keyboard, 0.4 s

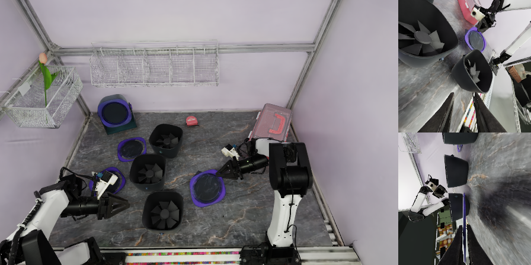R 76 761 416, -93 31 -17, 30 95 9, 5. L -271 731 283, 85 48 22, 51 -64 -58, 30. Camera 855, -1 77 64, 100 1 0

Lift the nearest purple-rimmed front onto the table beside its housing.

R> f20 x5 L> x1
